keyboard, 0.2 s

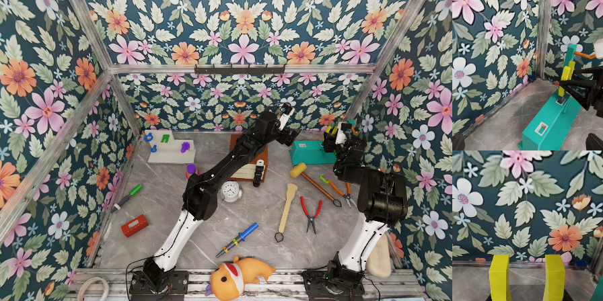R 476 709 680, -4 12 99, 100 1 4, 43. L 254 609 637, 76 21 62, 63 0 -78, 93. Camera 889, 0 77 64, 100 1 0

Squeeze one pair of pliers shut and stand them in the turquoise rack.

R> f5 x43
